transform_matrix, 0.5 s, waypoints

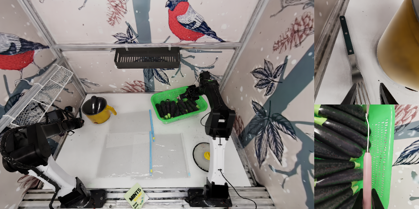R 580 -252 139, 42 54 -73, 73 29 62, 10. L 422 469 55, 68 -1 -73, 15 -98 16, 35. Camera -52 -58 795, 64 0 -77, -1 -100 -1
right matrix: -0.544 0.727 0.418 0.580 0.794 0.286 0.536 -0.252 0.270 0.624 -0.733 0.139; gripper: 0.010
left matrix: 0.712 0.154 0.685 0.422 0.218 -0.976 -0.008 0.469 0.667 0.155 -0.729 0.055; gripper: 0.035

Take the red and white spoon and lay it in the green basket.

right matrix: -0.545 0.726 0.420 0.581 0.794 0.286 0.536 -0.252 0.269 0.625 -0.733 0.140; gripper: 0.003
left matrix: 0.665 0.240 0.707 0.442 0.262 -0.962 0.081 0.500 0.700 0.131 -0.702 0.062; gripper: 0.034
